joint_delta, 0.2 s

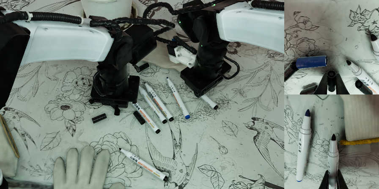R joints 30 116 80 -56 -1 -13, 309 -116 24, -4 0 -100, 69 -72 -3, 12. L joints -41 112 71 -49 -1 -39, 261 82 13, -1 0 -100, -3 -100 0, 13. Camera -108 -5 703, 51 4 -86, 7 -100 0

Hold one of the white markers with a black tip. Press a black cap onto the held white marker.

R476470549399406455488 L500486507478498498487
